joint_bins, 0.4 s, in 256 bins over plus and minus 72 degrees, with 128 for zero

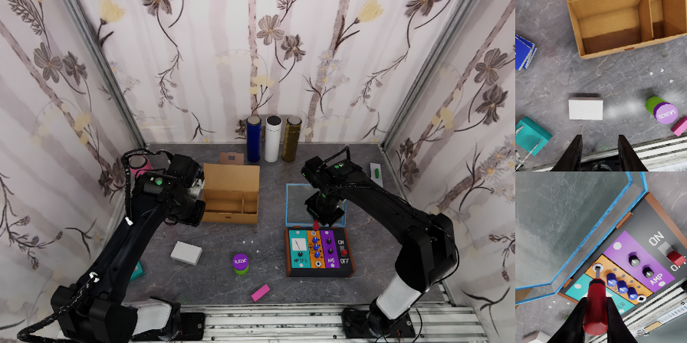R joints 29 98 85 -77 -1 80, 269 -149 145, -2 0 -100, -77 -63 1, 20. L joints -15 76 78 -78 1 0, 250 238 211, 24 -6 -97, -26 -96 0, 35. Camera -116 62 882, 62 -2 -78, -1 -100 1

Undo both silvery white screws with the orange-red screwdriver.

128 128 125 131 128 128 19 128 128 128 128 128 128 89
